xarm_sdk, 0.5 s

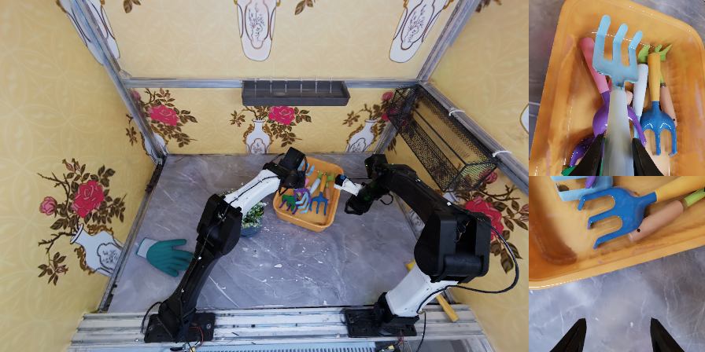R 360 -289 110, 16 19 -97, 77 -64 1, 56. L 479 -98 112, 46 -43 -77, -31 -90 32, 23. Camera -60 56 796, 64 -2 -77, -2 -100 0
right.set_servo_cartesian([360.3, -288.9, 109.6, 179.7, -14.5, 50.2])
right.set_gripper_position(541)
left.set_servo_cartesian([479.0, -98.3, 112.4, 157.7, -33.3, -6.5])
left.set_gripper_position(220)

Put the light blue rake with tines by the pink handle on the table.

right.set_servo_cartesian([360.3, -288.8, 109.6, 179.6, -14.4, 50.2])
right.set_gripper_position(536)
left.set_servo_cartesian([481.5, -99.8, 142.4, 156.1, -36.0, -5.6])
left.set_gripper_position(100)
